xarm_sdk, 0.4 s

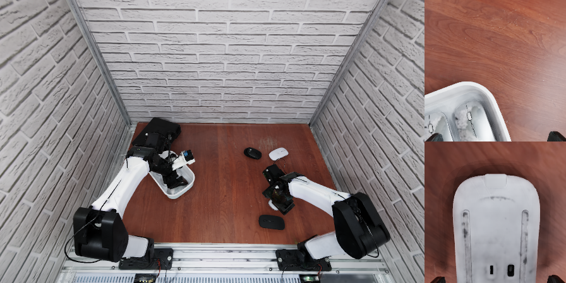R 223 -243 25, 10 -14 -98, -78 -62 1, 78. L 283 180 172, 19 -54 -82, -94 -35 2, 83. Camera -118 60 881, 63 -1 -77, 0 -100 1
right.set_servo_cartesian([222.9, -242.8, 25.2, 179.4, -10.0, -51.4])
right.set_gripper_position(723)
left.set_servo_cartesian([282.9, 179.9, 172.2, 178.8, -34.6, -68.8])
left.set_gripper_position(765)

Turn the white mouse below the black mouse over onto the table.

right.set_servo_cartesian([225.9, -244.6, 20.2, 179.4, -9.9, -52.0])
right.set_gripper_position(659)
left.set_servo_cartesian([282.8, 179.9, 172.1, 178.7, -34.6, -68.7])
left.set_gripper_position(768)
